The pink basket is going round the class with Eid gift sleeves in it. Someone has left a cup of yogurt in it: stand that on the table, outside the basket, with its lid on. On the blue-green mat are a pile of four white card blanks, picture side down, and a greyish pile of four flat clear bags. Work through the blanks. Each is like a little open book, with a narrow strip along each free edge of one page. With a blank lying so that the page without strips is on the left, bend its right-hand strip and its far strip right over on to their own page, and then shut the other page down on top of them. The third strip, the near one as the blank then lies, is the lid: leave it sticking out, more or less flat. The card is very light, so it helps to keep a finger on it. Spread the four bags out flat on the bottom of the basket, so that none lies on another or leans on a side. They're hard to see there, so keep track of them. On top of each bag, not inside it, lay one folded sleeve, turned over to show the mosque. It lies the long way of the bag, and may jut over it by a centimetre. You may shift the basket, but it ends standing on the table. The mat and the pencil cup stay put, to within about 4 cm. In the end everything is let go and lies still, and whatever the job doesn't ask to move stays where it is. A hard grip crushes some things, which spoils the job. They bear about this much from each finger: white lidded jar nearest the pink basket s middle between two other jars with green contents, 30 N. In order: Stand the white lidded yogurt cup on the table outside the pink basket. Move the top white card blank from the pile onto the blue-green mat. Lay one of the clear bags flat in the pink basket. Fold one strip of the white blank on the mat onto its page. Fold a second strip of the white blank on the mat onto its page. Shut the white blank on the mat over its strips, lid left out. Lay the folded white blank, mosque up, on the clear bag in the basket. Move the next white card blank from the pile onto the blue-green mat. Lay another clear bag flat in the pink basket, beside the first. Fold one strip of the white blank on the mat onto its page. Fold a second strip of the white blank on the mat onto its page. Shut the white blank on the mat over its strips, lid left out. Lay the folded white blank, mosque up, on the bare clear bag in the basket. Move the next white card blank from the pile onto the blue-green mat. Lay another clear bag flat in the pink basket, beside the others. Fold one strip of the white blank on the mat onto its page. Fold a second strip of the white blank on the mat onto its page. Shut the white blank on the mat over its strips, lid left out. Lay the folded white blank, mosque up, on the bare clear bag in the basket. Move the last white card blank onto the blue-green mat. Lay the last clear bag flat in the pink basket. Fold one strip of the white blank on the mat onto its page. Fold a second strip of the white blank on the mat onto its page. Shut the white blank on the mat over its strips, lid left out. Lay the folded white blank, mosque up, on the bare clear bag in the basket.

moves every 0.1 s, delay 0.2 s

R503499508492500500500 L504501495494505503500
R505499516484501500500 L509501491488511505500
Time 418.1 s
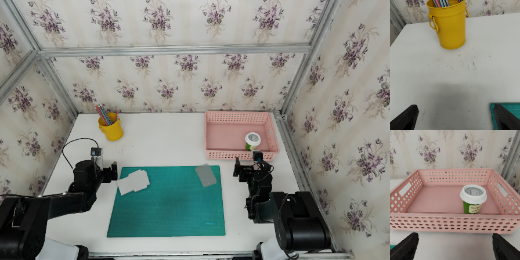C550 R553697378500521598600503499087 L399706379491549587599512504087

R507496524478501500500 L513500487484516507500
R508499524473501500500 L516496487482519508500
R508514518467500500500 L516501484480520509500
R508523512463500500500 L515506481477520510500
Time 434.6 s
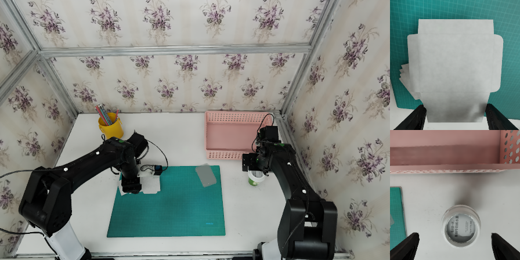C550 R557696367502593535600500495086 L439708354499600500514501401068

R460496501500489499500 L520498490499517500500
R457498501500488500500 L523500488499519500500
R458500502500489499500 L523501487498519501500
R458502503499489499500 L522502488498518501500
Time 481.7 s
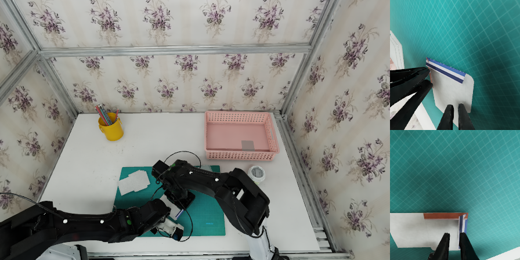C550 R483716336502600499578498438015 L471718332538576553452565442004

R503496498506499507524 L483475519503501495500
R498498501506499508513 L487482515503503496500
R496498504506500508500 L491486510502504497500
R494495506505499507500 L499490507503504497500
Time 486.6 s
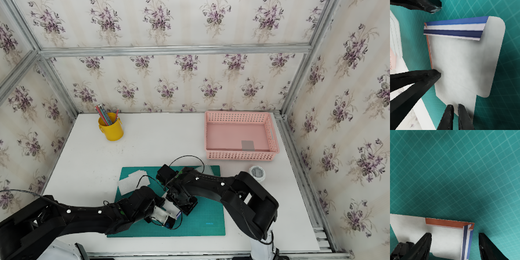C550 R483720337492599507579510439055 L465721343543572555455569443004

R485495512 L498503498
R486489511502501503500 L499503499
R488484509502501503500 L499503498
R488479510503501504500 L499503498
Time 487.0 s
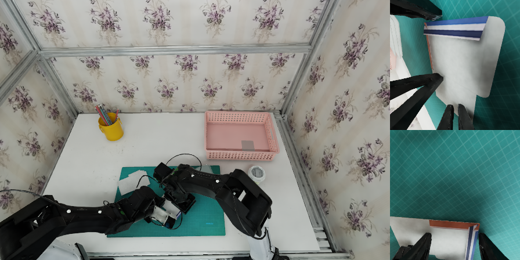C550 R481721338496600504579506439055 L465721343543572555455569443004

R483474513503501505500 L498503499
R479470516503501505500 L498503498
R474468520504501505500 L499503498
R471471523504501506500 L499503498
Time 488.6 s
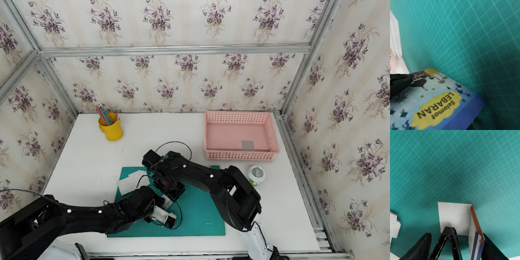C550 R471712346493599507579510439055 L465721343543572555456569443004

hold
hold
hold
hold
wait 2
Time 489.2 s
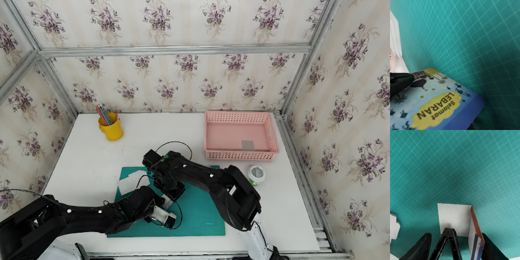C550 R471712346493600506578510439055 L465721343543572555456569443004

hold
hold
hold
hold
hold
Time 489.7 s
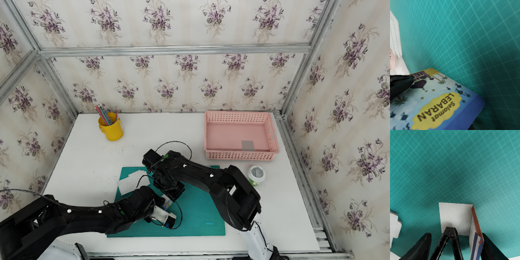C550 R471712346492599506578510439055 L465721343543572555456569443004

R500501500 L499493499
R500501501 L499486499
R499501502 L499478499
R498502503 L500471501
R498502503500499500500 L489468507499495498509
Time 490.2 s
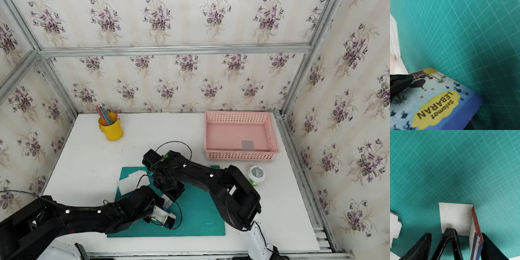C550 R471712346492599506578510438055 L464721342541574553454567442004

R498502503 L480464514499491496509
R498501502 L486466517502491494506
R497501503 L483468518501490493516
R496501503 L479471517499489494515
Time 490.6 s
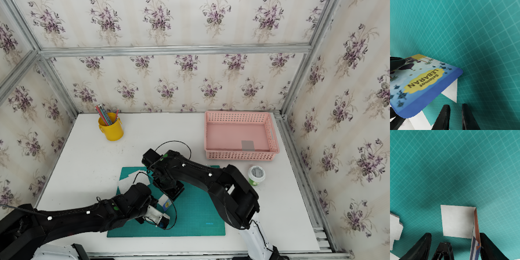C550 R470712347492599506578510438055 L457718340534581548453559435012

R496502503 L475469520499487493508
R495503504 L473466522500486493516
R495504504 L472467521500486493516
R495504504 L473469520500487494508
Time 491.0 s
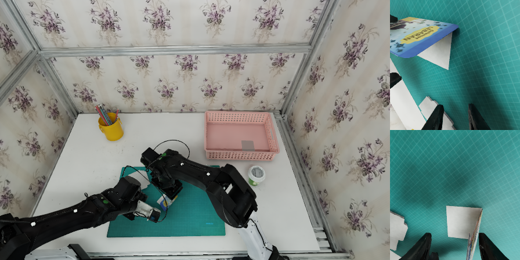C550 R468713349491599507578511438055 L446716342527585545460552425031

R497505502 L471470520500487495515
R497506502 L470470520499488495515
R498507501 L471470521500489496508
R498508501 L469470521501490497515
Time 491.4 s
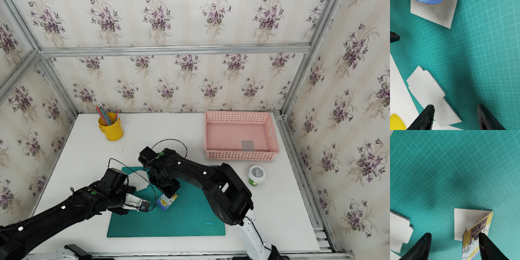C550 R466714351491599507578512438055 L433714344520589540474544414053

R499509500 L469472520501490498515
R498509501 L468475520500490498509
R498506501 L481478518503495498500
R498504501 L484480517504496499515
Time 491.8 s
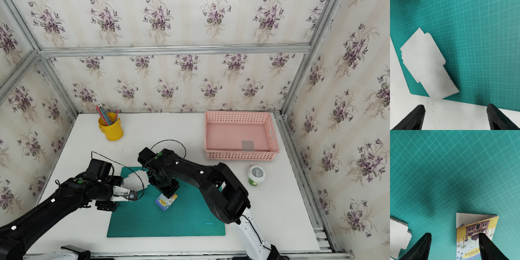C550 R465716351492599506578510438055 L421710346515593534488536408072

R498503501 L486480517505497499515
R498503501 L483478521505495499508
R498503501 L484478523506495500500
R499503500 L487479521507497500500
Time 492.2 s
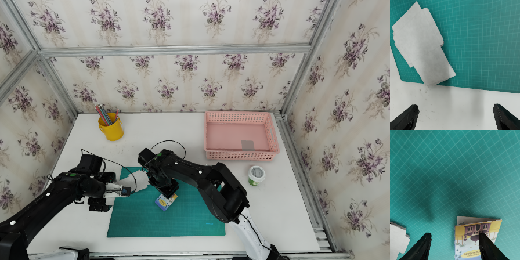C550 R465718352492599506578510438055 L415709346513595528494529405086

R499503500 L490481520507498500500
R499502500 L490482519508498500500
R499503500 L491481521508498500500
R500503500 L492481521509498500500
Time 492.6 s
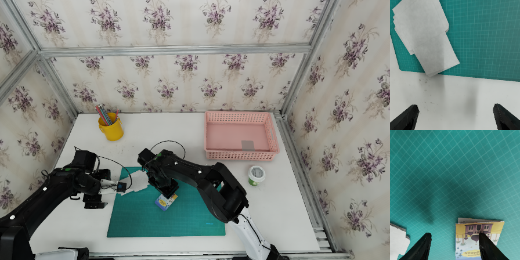C550 R464718352492599506578510438055 L410708347512596526499526403087

R500505500 L495481521510499500500
R499506500 L497483520510500500500
R499506500 L499483520510500500500
R500505499 L499483521510500500500
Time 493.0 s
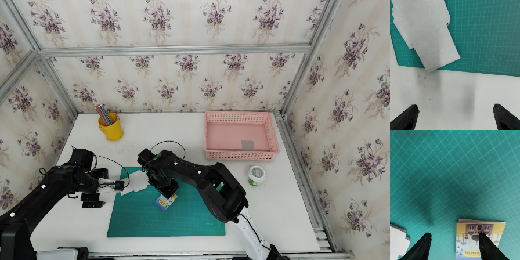C550 R464719352492599506578510438055 L409707347511596524501524403087

R500504499 L498483521511500500500
R500503499 L498482522511500500500
R500503499 L499484519510500500500
R500503499 L499487515508500500500
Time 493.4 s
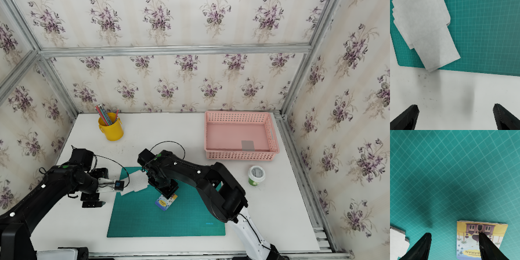C550 R464719352492599506578510438055 L408707347511596525501525403087

R501503499 L500492509506500500500
R501503499 L500496504503500500500
R501503499 L500498501
R501503498
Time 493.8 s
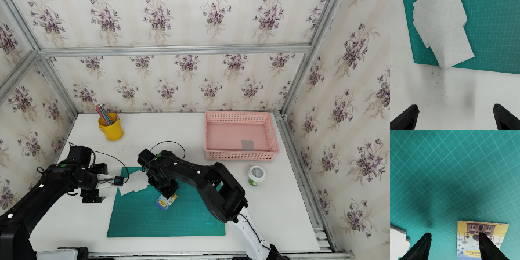C550 R464719352492599507578511438055 L408703352511594532501532405087

R502503498
R502503498
R502502498
R502502499
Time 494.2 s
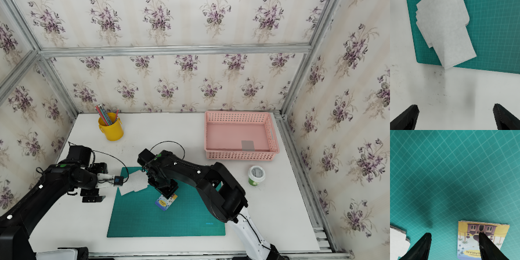C550 R464720352491599507578511439055 L408703352511594533501533406087

R502502499
R502502498
R502502498
R502490498 L505502500496494500500
R502478499 L510503501491488501500
R502468498 L514504503488483501500
R502458498 L514506503485479502500
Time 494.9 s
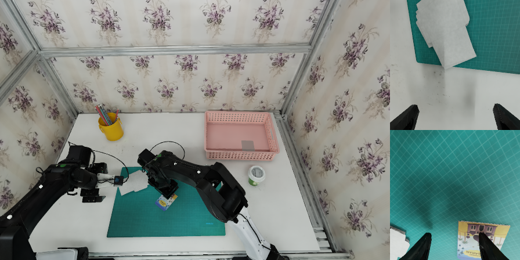C550 R464720352491599507578511439055 L409703352511594532502532405087

R503461496504500496505 L511508499484476503500
R507466492507500492505 L510508497483475504500
R514476487511501486510 L510508496483475504500
R516480483515502484508 L510508496483475505500
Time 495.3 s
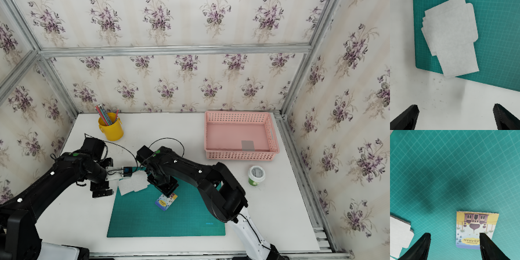C550 R465715352495600505579507439058 L415703355508597523517521404087

R517482483517503483511 L509510496483476505500
R519484486517504484508 L510510496484479504500
R517481493516504487500 L505510495487482504500
R513479501513504493500 L501513494490488504500
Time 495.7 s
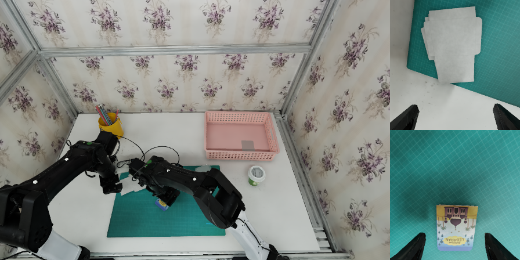C550 R468716345512598514581498441072 L420704356504599510536508407087

R509477505509504497500 L500514495493493504500
R506477506507504500500 L500515497495496504500
R504477505506503501500 L500515499496498504500
R503478504505503501500 L500515500497498504500
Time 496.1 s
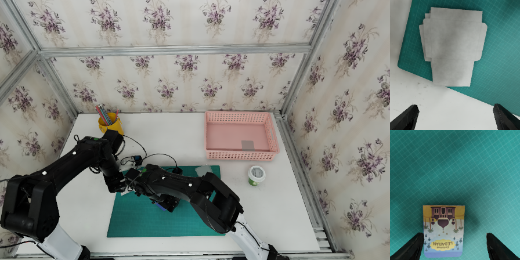C550 R471717343521595521580495440074 L421706356502600503547501412087

R503478504505502501500 L500516501498499503500
R502479503504502501500 L500516501498499503500
R499483503503501502500 L499515500498499503500
R498490502 L499514497497499504500
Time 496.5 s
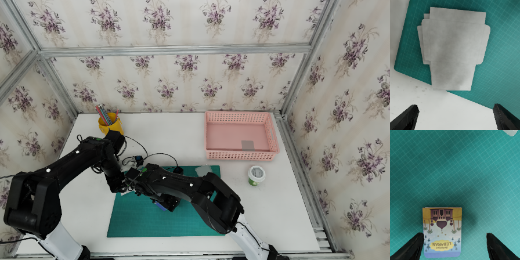C550 R472715343523595523579496439074 L422708357502600502548501412087

R497497501 L498513495497500504500
L498512494496500504500
R498501500 L497512494496500504500
R498502500 L497512493496500504500
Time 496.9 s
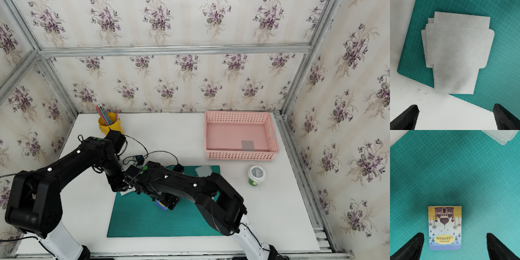C550 R472711344522594525579498438074 L422709358502600503548502412087

R499502500 L497510494496500503500
R499503500 L498506496498499503500
R500503500 L499502498
R499502500
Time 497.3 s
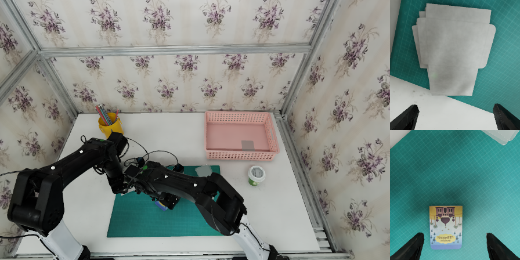C550 R472710344521594525579499438074 L421711357500600500548500412087

R499502499
R499502499
R500502500
R500502500
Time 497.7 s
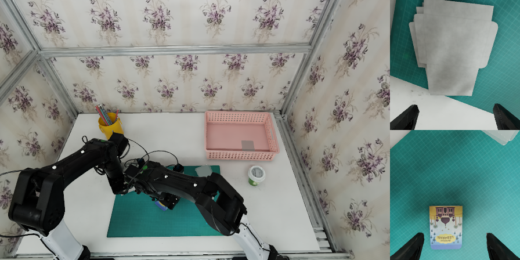C550 R472711344521594525579499438074 L421712357498600500548501412087

R500502500
R500502500
R500502500
R500502500
R500502500
R499502500
R499502499
R500502499
R500502499
R500502499
R500502499
R500502499
R499506500 L501501501500503499500
R498510501 L503502501500505499500
R496514501 L504504501500507499500
R495516501 L506506502500509499500
R495516501 L506508502499508499500
R495515501 L506510504499506499500
R495513501 L504513504499504499500
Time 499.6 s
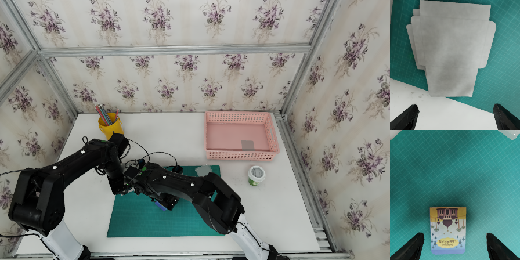C550 R471714345521595525579499438074 L422712357498600500545501411087

R495512500 L504516504498503499500
R496511500 L504517504498503499500
R496509499 L504517504498503499500
R497507499 L504514503499503499500
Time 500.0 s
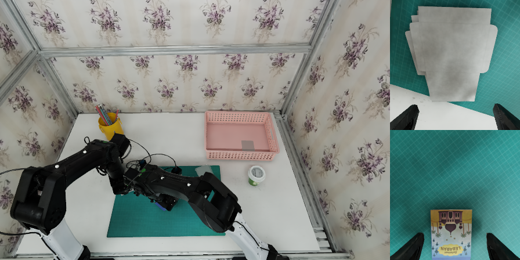C550 R469718345521595525579499438074 L422714358499600501543501410087

R497506499 L504513503
R497505499 L504513503
R498506499 L504514504
R498506499 L504515503498502500500
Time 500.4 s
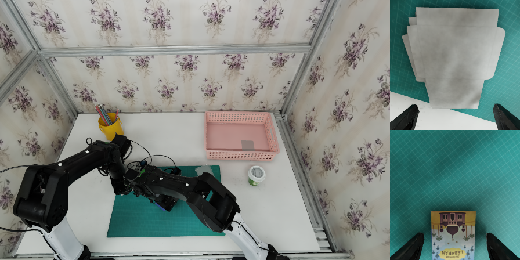C550 R469719345521595525579499438074 L423716359499600501542502409087

R498504499 L503513502498502500500
R498503499 L503510501
R499503499 L502508500
R499502499 L502507499
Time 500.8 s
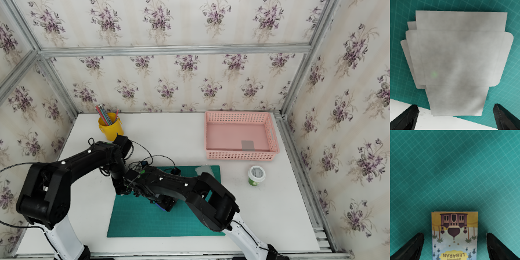C550 R468720346521595525579499438074 L423718360499600501542502409087

R499502499 L502507499497502500500
R499501499 L502506499
R499501499 L501504500
R499501499
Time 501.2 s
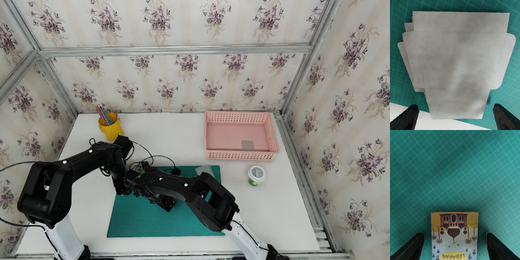C550 R468721346521595525579499438074 L423720360498600500541501409087

R499501499 L502497502
L501497502
L501497502
L501497502
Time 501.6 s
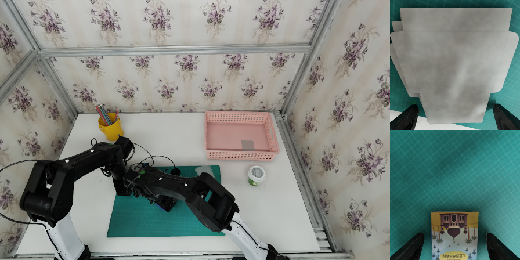C550 R468721346521594525579499438074 L423721359498600499540499408087

L501498501
hold
hold
hold
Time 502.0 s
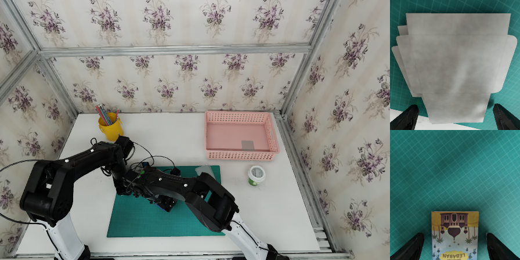C550 R468721346521594525579499438074 L424721360499600499540500408087

R500501499500500500495 L500499500500499500495
R500501499500500500495 L500499500501499500495
R500501499500500500494 L500499500501499500494
R502501498500499499494 L500499500501500500494
R502501498500499499494 L500499500501500500494
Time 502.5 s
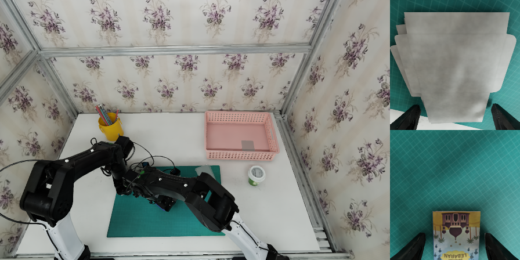C550 R468721346521594526579500438069 L424721360499600499540499408082

R503501499499499499494 L500500500501500500494
R503501500499500499494 L500500500501500500494
R504501500499500499494 L499500500501500500494
R504501501500500499494 L499500500501499500494
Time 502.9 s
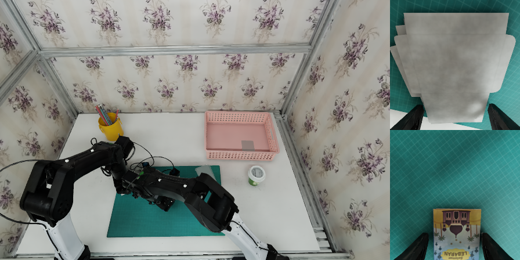C550 R467721345520594526579500439061 L424721360499600499540499408073

R504501501500500499494 L499500500500499500494
R504501501500500499494 L499500500500499500494
R504501501500500499495 L499500500500500500495
R504501501500500499495 L499500499500500500494
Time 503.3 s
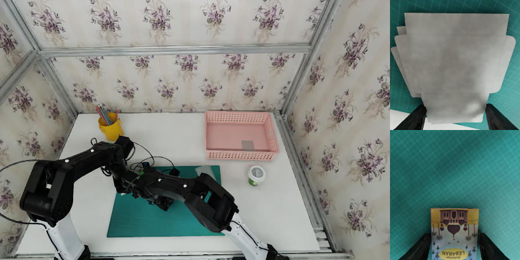C550 R467721345520595526579500439056 L424720360499600499540500408067

R504501501500500499507 L499501498
R504501501
R504501501
R504501500
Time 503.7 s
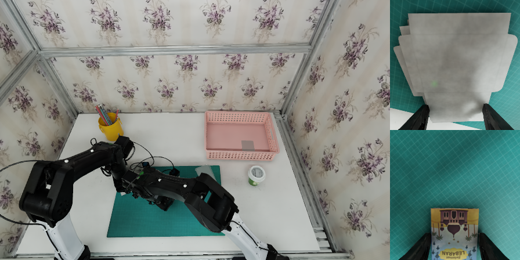C550 R467721345520595526579500439056 L424720360499600500540500408061

R503501500
R504501500
R504501500
R504501500
R504501500
R504501500
R504501500
R504501500
R504501500
R514493507500498499500 L500493499
R524484515500496499500 L500487499
R533477520500494499500 L500480500
R529477520500497499500 L501482503
R527470522501496500500 L502481507502500499511
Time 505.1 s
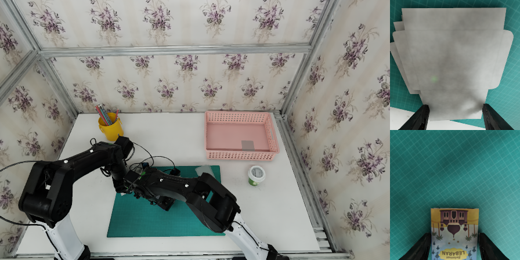C550 R470721346520595525581499441056 L423720358498600498540499408061

R523464522503494502500 L502482507502500499511
R527458523503492502500 L502482507502500499506
R529452526504492503500 L503480508503500499512
R530451529504492504500 L503479507503500499512
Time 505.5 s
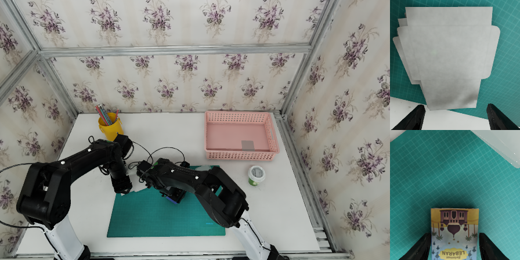C550 R480718351522595523582494443056 L423716358498600497540498408071

R531454527504491503500 L502479507503500499507
R531456525503490502500 L501486503
R531457523503490502500 L500493498
R530457523503490502500 L499499494
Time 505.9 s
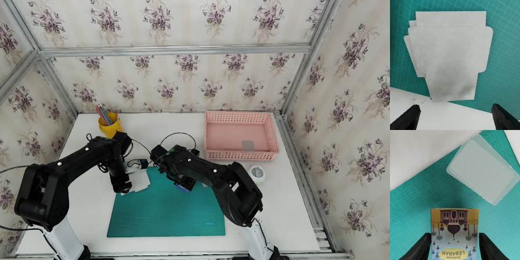C550 R490709360520595525585496448056 L423712358498600498540498408083

R530456524504490503500 L499501495
R530455524504490503500
R529454526505490503500 L503498507503500499500
R530458528505490504500 L503498508503500499500
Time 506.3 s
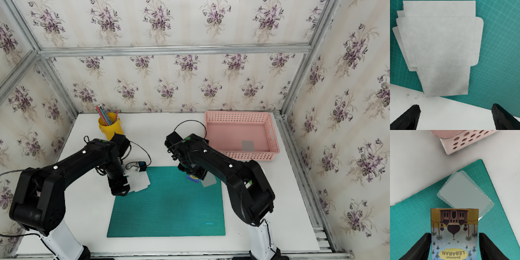C550 R501702366519595524589494454056 L422712355498600497540498408083

R531462530506489504500 L502498507
R532467530506489504500 L502498507
R531470531507489504500 L502498506
R529472533508488505500 L502498504
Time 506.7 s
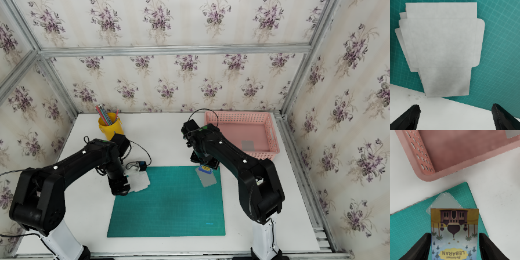C550 R513697373517596523591493460056 L422712355498600498540499408083

R529472536509488505500 L501498504
R530472538510488505500 L500498503
R530472539510488505500 L500498503
R529474540510488504500
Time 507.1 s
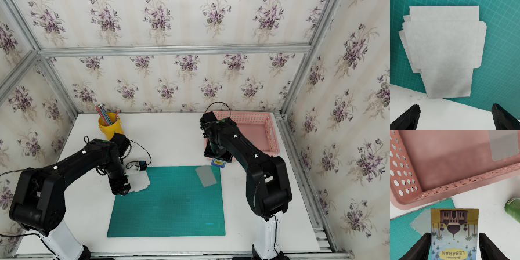C550 R525697379515597521594493467056 L423712356499600499540500408083

R517477532510490503500
R518482531508490503500
R522486532507490502500
R528486538507490502500
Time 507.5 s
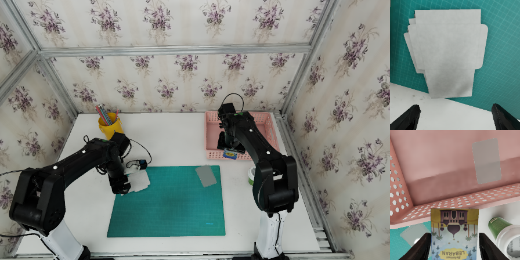C550 R536694387511596524596496474056 L423711357499600500540500408083

R535486540507491502500
R535485539507490502500
R531484535507489502500
R521484526506491501500
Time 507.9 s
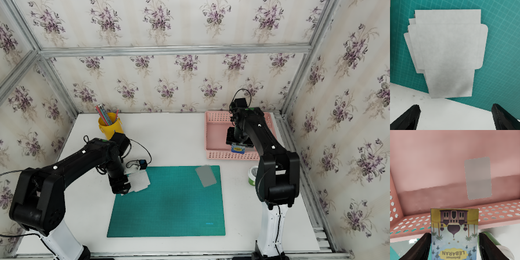C550 R546695395508597525598497481056 L423711357499600500540500408083

R517485523506491501500
R515485521506493501500
R514485521506493501500
R513486519506495501500
